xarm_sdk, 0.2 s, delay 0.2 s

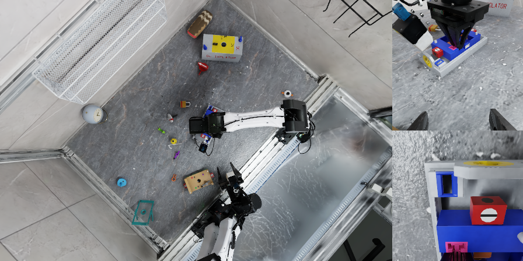R 287 -10 44, 0 -1 -100, 95 31 0, 12. L 122 81 79, 84 -44 -31, -46 -89 0, 61. Camera 289 91 928, 5 -5 -100, -73 -68 0
right.set_servo_cartesian([287.1, -10.1, 43.6, -179.9, 0.4, 108.2])
right.set_gripper_position(103)
left.set_servo_cartesian([122.3, 81.2, 79.5, -179.2, -71.6, -28.1])
left.set_gripper_position(537)

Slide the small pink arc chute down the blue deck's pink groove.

right.set_servo_cartesian([286.2, -10.3, 42.2, -179.9, 0.3, 108.3])
right.set_gripper_position(236)
left.set_servo_cartesian([122.3, 81.2, 79.5, -179.4, -71.7, -27.9])
left.set_gripper_position(535)
